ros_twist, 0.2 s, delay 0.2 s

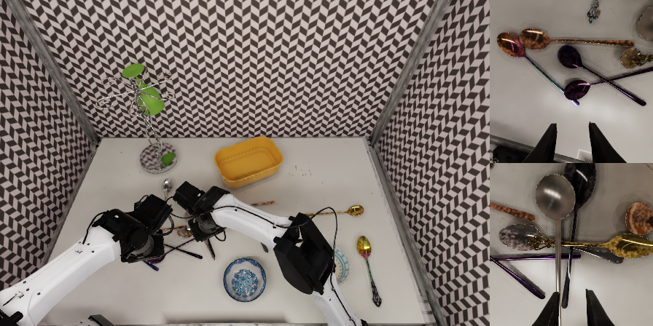R 301 71 66, 21 12 -97, 47 -88 -1, 27. L 221 228 115, 23 16 -96, 23 -97 -10, 34. Camera -88 -41 889, 62 0 -78, 0 -100 0

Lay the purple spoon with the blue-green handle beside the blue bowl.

right_twist: {linear: {x: 0.001, y: 0.031, z: -0.017}, angular: {x: -0.05, y: 0.08, z: 0.02}}
right_gripper: {position: 0.028}
left_twist: {linear: {x: 0.046, y: 0.115, z: -0.040}, angular: {x: -0.10, y: 0.00, z: 0.55}}
left_gripper: {position: 0.028}
